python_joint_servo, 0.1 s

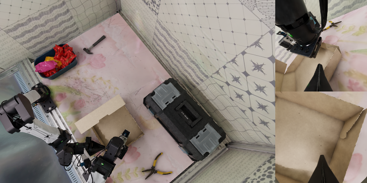R joints 26 69 29 -23 3 4, 235 -200 35, 42 15 -90, 34 -94 0, 0. L joints -89 120 54 40 -50 19, 138 -161 68, 78 -56 -30, -60 -53 -60, 0. Camera 329 -209 938, 16 21 -96, 80 -60 1
right.servo_j([0.453, 1.209, 0.504, -0.401, 0.053, 0.078])
right.gripper.move(0.000)
left.servo_j([-1.557, 2.089, 0.943, 0.692, -0.881, 0.336])
left.gripper.move(0.000)

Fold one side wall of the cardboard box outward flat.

right.servo_j([0.192, 1.107, 0.419, -0.299, -0.073, -0.142])
left.servo_j([-1.550, 2.112, 0.926, 0.708, -0.873, 0.338])
